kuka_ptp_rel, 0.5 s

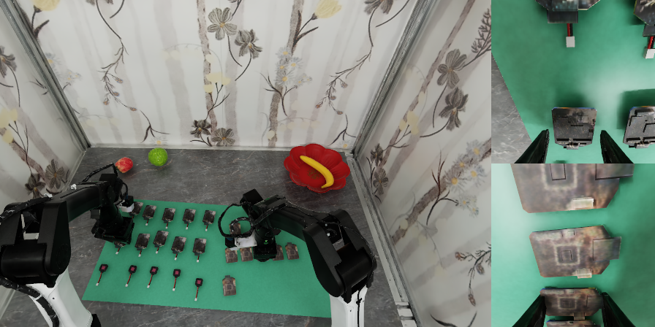R joints 32 114 74 -50 0 -63, 298 -114 16, -1 -1 -100, 100 9 -1, 51. L joints 6 107 66 -51 1 11, 311 341 27, -4 0 -100, -10 -99 0, 52. Camera -99 -41 874, 67 -1 -74, 3 -100 4

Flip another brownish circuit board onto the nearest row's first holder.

R: PTP_REL {A1 -0.04, A2 -2.29, A3 2.86, A4 -5.26, A5 -0.01, A6 -0.01}
R: GRIP(42.2)
L: PTP_REL {A1 0.03, A2 -2.04, A3 3.47, A4 -5.47, A5 0.12, A6 0.13}
L: GRIP(53.0)
